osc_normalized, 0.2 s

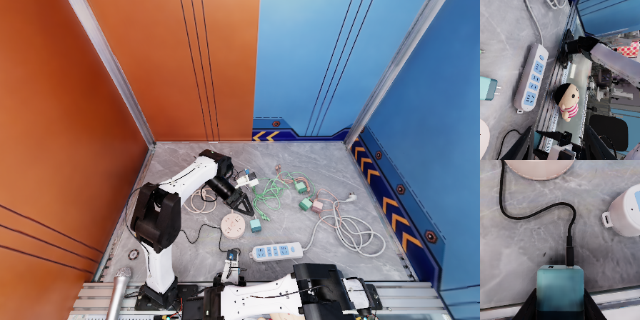R 54 84 26, 52 -10 -85, -12 -99 5, 39. L 227 30 183, -51 -72 -47, -47 -23 85, 51. Camera -57 57 793, 65 0 -76, 0 -100 0

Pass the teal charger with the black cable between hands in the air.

[0.121, -0.099, 0.201, 0.075, -0.218, 0.163, 1.00, -0.050, -0.041, 0.000, -0.004, -0.002, -0.040, -0.06]
